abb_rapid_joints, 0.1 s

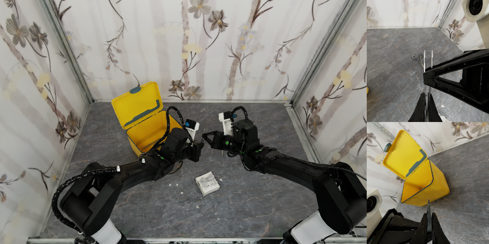R joints 29 90 50 17 -22 39, 371 -25 184, 57 74 -37, 35 -62 -70, 7. L joints -37 92 51 13 10 -21, 347 -5 158, 58 -67 -47, -57 -74 36, 5. Camera -137 79 879, 64 -1 -77, -1 -100 1
T_ROB_R: MoveAbsJ [28.9,90.0,50.3,16.8,-21.6,39.4], vmax, fine, tool0;
T_ROB_R: g_MoveTo 7.4;
T_ROB_L: MoveAbsJ [-37.3,91.9,50.7,13.3,9.6,-20.5], vmax, fine, tool0;
T_ROB_L: g_MoveTo 4.8;

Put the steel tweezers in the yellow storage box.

T_ROB_R: g_MoveTo 21.9;
T_ROB_L: MoveAbsJ [-37.2,91.9,50.7,13.4,9.4,-20.8], vmax, fine, tool0;
T_ROB_L: g_MoveTo 0.0;
